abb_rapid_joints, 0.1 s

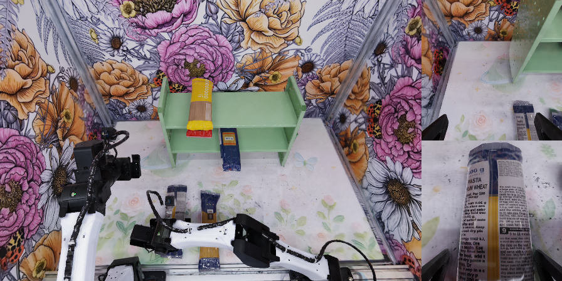R joints 80 149 127 -59 39 78, 198 196 25, 65 1 -76, -1 -100 -2, 94. L joints 8 54 65 -46 6 4, 288 325 306, 82 1 -57, 0 -100 -1, 94. Camera -138 57 894, 64 -1 -77, -2 -100 0
T_ROB_R: MoveAbsJ [79.8,149.1,126.9,-58.7,39.4,77.8], vmax, fine, tool0;
T_ROB_R: g_MoveTo 93.7;
T_ROB_L: MoveAbsJ [7.7,53.6,64.8,-46.5,5.7,4.4], vmax, fine, tool0;
T_ROB_L: g_MoveTo 93.9;

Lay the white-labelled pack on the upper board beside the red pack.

T_ROB_R: MoveAbsJ [79.7,149.7,126.4,-58.4,39.5,77.4], vmax, fine, tool0;
T_ROB_R: g_MoveTo 94.0;
